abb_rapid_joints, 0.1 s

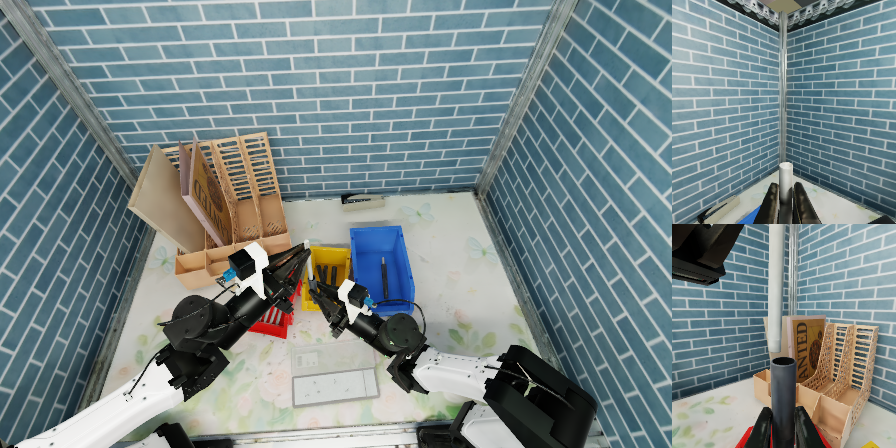R joints 45 81 24 72 -8 2, 259 -4 264, 57 79 24, 81 -59 0, 14. L joints -47 64 47 34 3 -1, 254 12 413, 61 -74 29, -77 -63 1, 8. Camera -61 -36 888, 62 -2 -79, -6 -100 -2
T_ROB_R: MoveAbsJ [45.5,81.3,23.9,71.7,-8.1,2.0], vmax, fine, tool0;
T_ROB_R: g_MoveTo 13.8;
T_ROB_L: MoveAbsJ [-47.4,64.3,47.0,34.1,3.0,-1.2], vmax, fine, tool0;
T_ROB_L: g_MoveTo 7.8;

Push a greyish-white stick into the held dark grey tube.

T_ROB_R: g_MoveTo 0.0;
T_ROB_L: MoveAbsJ [-47.3,64.8,46.2,35.9,3.3,-1.3], vmax, fine, tool0;
T_ROB_L: g_MoveTo 4.0;
